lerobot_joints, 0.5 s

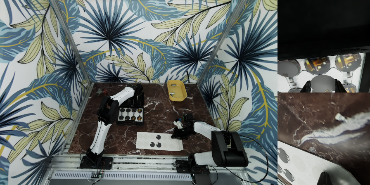R joints 2 79 30 -37 -30 5, 185 -211 14, 2 50 -86, -2 -86 -50, 0. L joints -29 131 112 -69 1 -24, 395 83 52, 0 -4 -100, -9 -99 4, 32. Camera -145 32 870, 66 2 -75, 4 -100 1
{"right_j1.pos": 2.2, "right_j2.pos": 78.9, "right_j3.pos": 29.7, "right_j4.pos": -36.6, "right_j5.pos": -30.4, "right_j6.pos": 5.2, "right_grip.pos": 0, "left_j1.pos": -28.7, "left_j2.pos": 130.6, "left_j3.pos": 112.4, "left_j4.pos": -69.4, "left_j5.pos": 1.3, "left_j6.pos": -23.7, "left_grip.pos": 35}

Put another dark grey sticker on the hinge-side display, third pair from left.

{"right_j1.pos": 2.2, "right_j2.pos": 79.7, "right_j3.pos": 28.7, "right_j4.pos": -36.6, "right_j5.pos": -28.4, "right_j6.pos": 5.2, "right_grip.pos": 0, "left_j1.pos": -28.5, "left_j2.pos": 131.3, "left_j3.pos": 114.3, "left_j4.pos": -70.9, "left_j5.pos": -1.2, "left_j6.pos": -28.9, "left_grip.pos": 30}
